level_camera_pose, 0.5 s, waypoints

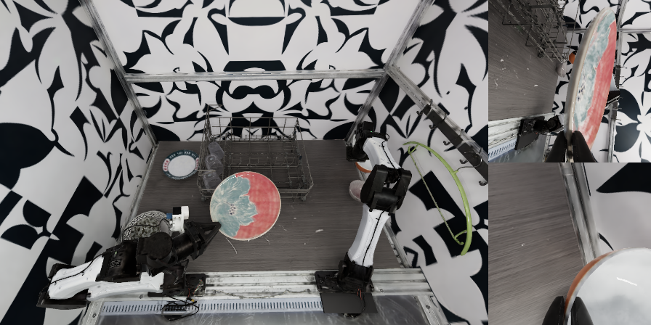R 541 771 641, 32 89 32, 94 -26 -23, 5. L -84 592 232, 75 29 59, 22 -96 18, 4. Camera 888, 0 78 63, 100 0 0
R635693410532589532594474477005 L479648308575529559522404518004

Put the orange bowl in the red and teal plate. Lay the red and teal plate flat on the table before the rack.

R635693410532589532594475477000 L487694324588546511546411503000
